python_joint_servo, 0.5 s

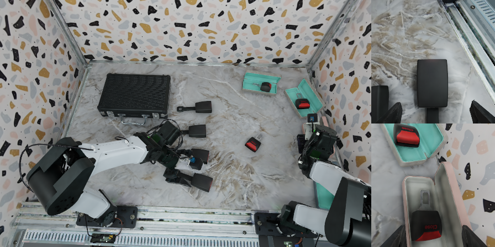R joints -17 74 20 21 17 -26, 305 -450 80, 68 -52 -52, -23 -82 52, 61. L joints -42 87 41 -21 44 57, 140 19 66, -25 -70 -67, -95 31 3, 74. Camera -94 32 823, 51 2 -86, 5 -100 0
right.servo_j([-0.293, 1.293, 0.347, 0.361, 0.305, -0.451])
right.gripper.move(0.061)
left.servo_j([-0.739, 1.524, 0.713, -0.364, 0.770, 0.987])
left.gripper.move(0.074)

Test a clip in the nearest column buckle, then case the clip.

right.servo_j([0.126, 1.089, 0.445, -0.161, 0.616, 0.000])
right.gripper.move(0.077)
left.gripper.move(0.076)
